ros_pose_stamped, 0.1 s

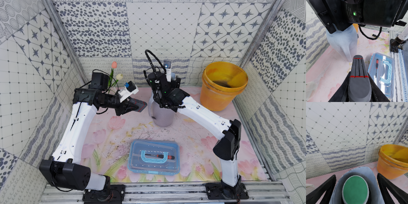R 458 -16 370, 94 -26 -21, -26 -96 0, 86. L 302 146 330, 28 -77 -58, -94 -34 -1, 26. Camera -133 69 885, 63 -1 -77, -1 -100 0
right_pose: {position: {x: 0.4575, y: -0.0158, z: 0.3697}, orientation: {x: 0.770, y: -0.104, z: 0.624, w: 0.084}}
right_gripper: {position: 0.0858}
left_pose: {position: {x: 0.3024, y: 0.1457, z: 0.3301}, orientation: {x: 0.725, y: -0.513, z: 0.379, w: 0.261}}
left_gripper: {position: 0.0257}

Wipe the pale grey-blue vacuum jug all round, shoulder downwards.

right_gripper: {position: 0.0848}
left_pose: {position: {x: 0.3022, y: 0.1454, z: 0.3303}, orientation: {x: 0.725, y: -0.513, z: 0.379, w: 0.262}}
left_gripper: {position: 0.0124}
